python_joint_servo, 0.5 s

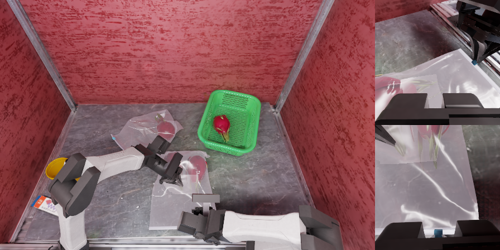R joints 75 70 34 -41 26 72, 88 -118 20, 47 8 -88, 2 -100 -8, 10. L joints -38 112 73 -28 53 66, 253 -41 50, -31 -77 -55, -91 41 -6, 0. Camera -119 -61 886, 64 -1 -77, 0 -100 1
right.servo_j([1.314, 1.217, 0.591, -0.724, 0.454, 1.265])
right.gripper.move(0.010)
left.servo_j([-0.671, 1.959, 1.282, -0.490, 0.926, 1.152])
left.gripper.move(0.000)

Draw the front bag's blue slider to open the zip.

right.servo_j([1.225, 1.011, 0.480, -0.789, 0.454, 1.163])
right.gripper.move(0.000)
left.servo_j([-0.663, 1.985, 1.259, -0.507, 0.847, 1.143])
